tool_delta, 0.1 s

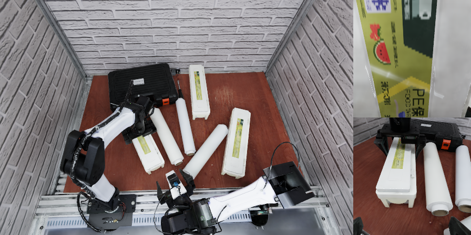R -18 735 164, -44 35 83, 88 -2 48, 97. L -161 806 374, -4 100 4, 88 1 47, 97. Camera 878, 1 86 51, 100 -1 0

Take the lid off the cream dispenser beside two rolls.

L500500500
